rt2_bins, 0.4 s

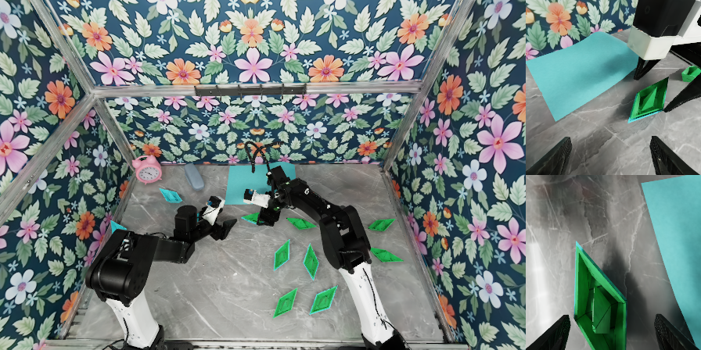R 455 19 44, 11 52 -85, 98 -21 -1, 75. L 422 143 83, 69 -60 -40, -65 -76 4, 74. Camera -85 -24 910, 65 4 -76, 2 -100 -3

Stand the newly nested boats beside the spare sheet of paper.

0 128 128 122 128 128 128 48 128 136 129 128 127 136 53
